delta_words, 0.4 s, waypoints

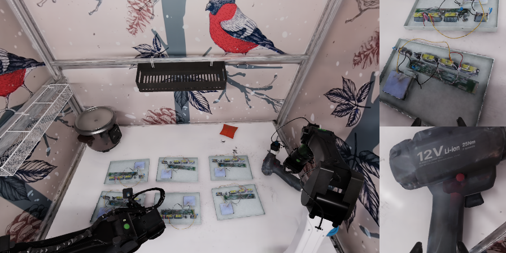R 428 725 445, -9 99 9, 70 0 71, 28. L -239 709 254, -38 65 65, 92 26 28, 27. Camera 807, -1 71 70, 100 1 0

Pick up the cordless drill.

R right 1 down 2 away 1 open 40 L right 0 tipaway 0 close 1
